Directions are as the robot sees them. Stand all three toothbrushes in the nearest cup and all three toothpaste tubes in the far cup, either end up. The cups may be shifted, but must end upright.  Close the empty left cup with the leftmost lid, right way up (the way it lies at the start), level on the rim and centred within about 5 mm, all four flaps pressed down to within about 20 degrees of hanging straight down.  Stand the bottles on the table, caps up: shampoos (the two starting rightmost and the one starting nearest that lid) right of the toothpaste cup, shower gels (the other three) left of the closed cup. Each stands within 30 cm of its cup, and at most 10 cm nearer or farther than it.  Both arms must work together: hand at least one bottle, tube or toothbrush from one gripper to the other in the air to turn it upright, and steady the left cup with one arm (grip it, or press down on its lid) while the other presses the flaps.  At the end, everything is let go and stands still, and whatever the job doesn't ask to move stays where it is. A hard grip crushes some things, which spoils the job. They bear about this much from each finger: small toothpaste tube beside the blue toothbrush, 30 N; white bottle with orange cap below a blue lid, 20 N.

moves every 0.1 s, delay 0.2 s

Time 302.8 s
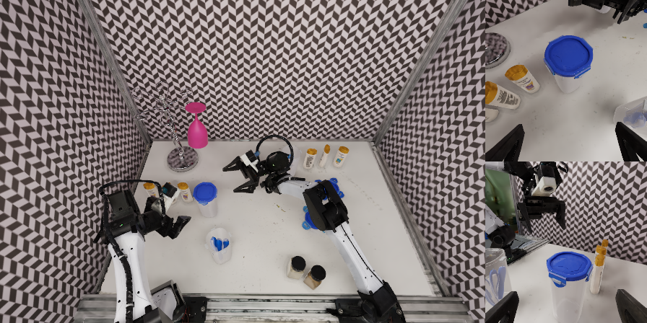C551 R482681379410493458458498591093 L443679346545565562581500441093

R498506502
R499508501
R499509501
R499511501
R499509501
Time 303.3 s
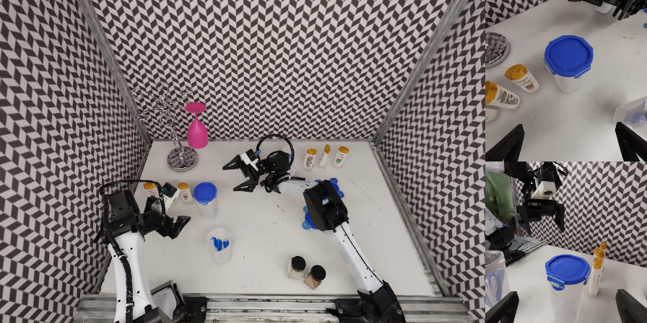C551 R482680380409493458459496591093 L443679346545565561581500441093

R500505500
hold
R500498500
R500498500
R500498500
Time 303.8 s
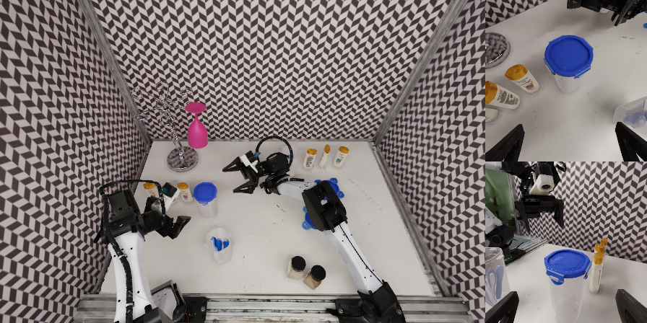C551 R482683380409493459459499591093 L443679346545565561581500441093

R500498500
R500498500
R500498500
hold
R500498500
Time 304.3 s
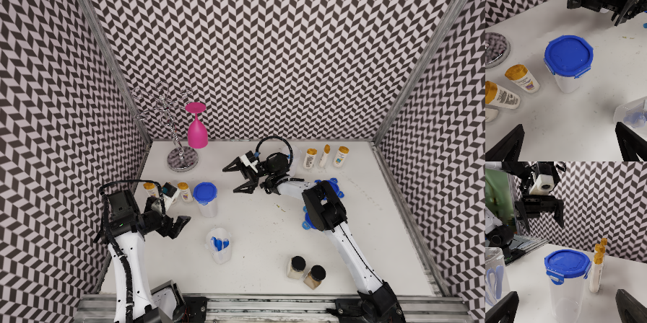C551 R482683380409493459459499591093 L443679346545565561581500441093

R500498500
R500498500
R500498500
R500498500
R500498499
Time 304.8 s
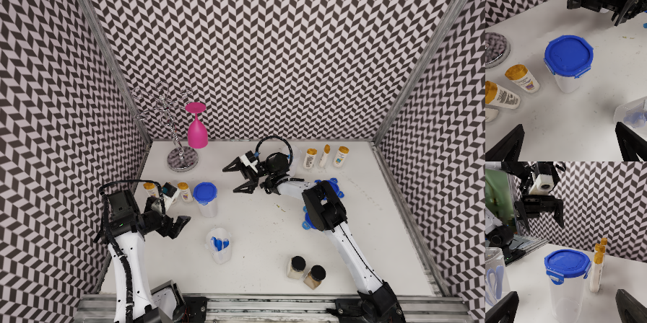C551 R482683380409493459459499591093 L443679346545565561581500441093

R500498499
done
